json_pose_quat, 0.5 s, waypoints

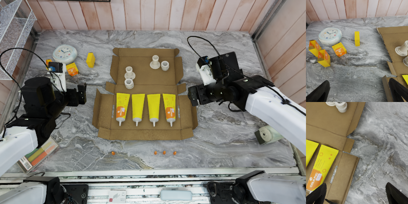R 334 -192 119, 48 15 -87, 31 -95 1, 92. L 359 280 124, 86 -6 -50, -7 -100 0, 92. Camera -5 8 702, 45 -3 -89, -2 -100 3
{"right": {"position": [0.334, -0.192, 0.119], "rotation": [0.037, -0.954, -0.154, -0.255], "gripper": 0.092}, "left": {"position": [0.359, 0.280, 0.124], "rotation": [0.020, 0.867, -0.030, 0.498], "gripper": 0.092}}

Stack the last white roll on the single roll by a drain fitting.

{"right": {"position": [0.332, -0.193, 0.122], "rotation": [0.038, -0.953, -0.154, -0.257], "gripper": 0.093}, "left": {"rotation": [0.020, 0.867, -0.031, 0.497], "gripper": 0.093}}
